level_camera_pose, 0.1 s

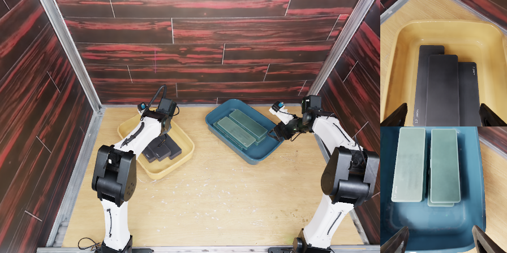R 368 756 596, -40 79 47, 76 0 65, 78. L -173 755 593, -40 77 50, 78 0 63, 86. Camera 896, 0 78 63, 100 0 0
R592689399460579547576500565078 L457689398460577550578500563086

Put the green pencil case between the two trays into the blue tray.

R591687396458577548575500566077
